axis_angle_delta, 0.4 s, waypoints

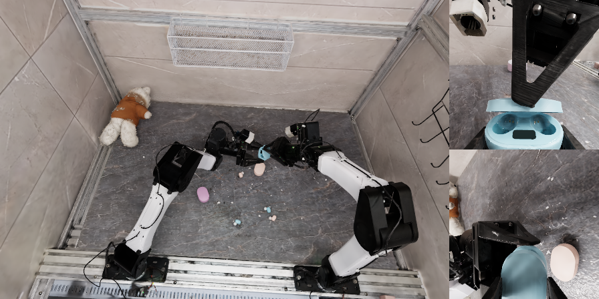R 408 -126 129, 43 59 -68, -16 -70 -70, 40. L 415 -98 95, -18 -98 4, -98 18 5, 59. Camera -84 40 869, 55 1 -83, 5 -100 3

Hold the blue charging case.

right position: -0.2 -0.2 0.2; rotation: 0.98 -0.20 0.00 8.9; gripper: 3.5
left rotation: -0.98 -0.09 0.17 0.9; gripper: 5.0
